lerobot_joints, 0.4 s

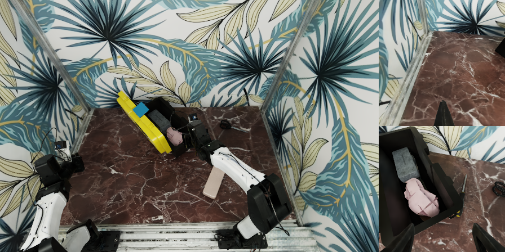R joints 31 90 66 -16 14 10, 409 -108 195, 75 18 -63, 23 -97 1, 74. L joints 27 56 30 -4 16 8, 312 411 181, 86 14 -48, 17 -99 0, 0. Camera -86 -82 925, 60 -1 -80, -1 -100 0
{"right_j1.pos": 30.9, "right_j2.pos": 89.9, "right_j3.pos": 65.9, "right_j4.pos": -16.2, "right_j5.pos": 14.2, "right_j6.pos": 10.2, "right_grip.pos": 78, "left_j1.pos": 27.3, "left_j2.pos": 56.2, "left_j3.pos": 30.4, "left_j4.pos": -3.7, "left_j5.pos": 15.9, "left_j6.pos": 7.6, "left_grip.pos": 0}

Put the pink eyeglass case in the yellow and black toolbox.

{"right_j1.pos": 37.7, "right_j2.pos": 81.3, "right_j3.pos": 53.8, "right_j4.pos": -16.0, "right_j5.pos": 28.8, "right_j6.pos": 22.9, "right_grip.pos": 78, "left_j1.pos": 27.3, "left_j2.pos": 56.2, "left_j3.pos": 30.4, "left_j4.pos": -3.7, "left_j5.pos": 15.9, "left_j6.pos": 7.6, "left_grip.pos": 0}
